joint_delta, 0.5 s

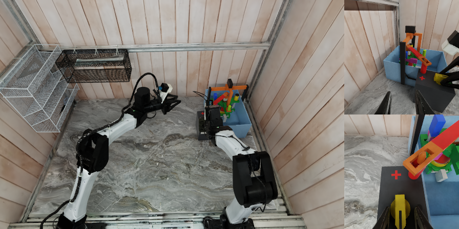R joints 8 94 60 -7 6 4, 455 -261 141, 75 0 -66, 0 -100 1, 36. L joints -29 139 115 16 38 5, 536 -114 221, 37 -92 -12, -93 -38 -1, 32. Camera -115 -96 903, 63 1 -78, -2 -100 -3

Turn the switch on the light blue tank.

R500472517460492495501 L500500500500500500501
